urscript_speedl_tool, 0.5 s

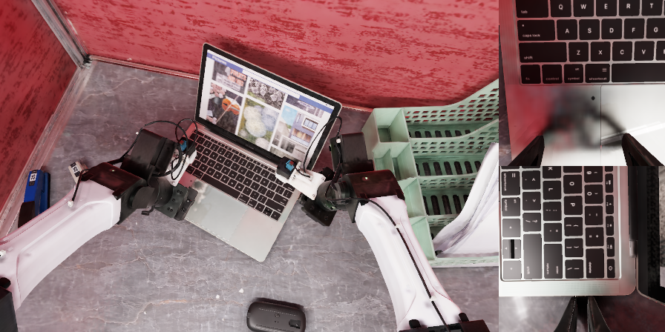R 117 747 237, -37 91 21, 50 0 87, 13. L -165 736 249, 16 95 28, 87 0 -50, 76. Camera 761, -1 92 39, 100 1 0

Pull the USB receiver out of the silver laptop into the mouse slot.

speedl(in_tool([0.020, -0.020, -0.077, 0.02, -0.03, -0.03]), a=5) # right
rq_move(255) # right
speedl(in_tool([0.047, 0.000, -0.041, 0.02, 0.16, 0.01]), a=5) # left
rq_move(49) # left
